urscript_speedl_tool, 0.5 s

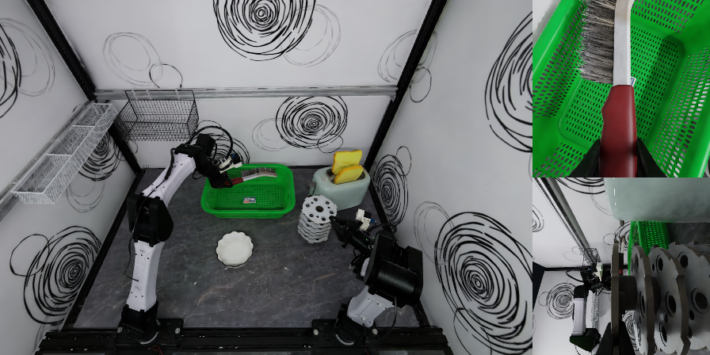R 226 725 459, -67 0 74, -3 100 -2, 6. L -160 731 641, 49 85 20, 40 -2 -91, 31. Camera 882, -1 74 67, 100 1 0

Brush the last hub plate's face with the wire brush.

speedl(in_tool([0.002, -0.005, 0.000, 0.02, 0.01, -0.05]), a=5) # right
rq_move(197) # right
speedl(in_tool([0.000, 0.000, 0.000, 0.00, 0.00, 0.00]), a=5) # left
rq_move(255) # left
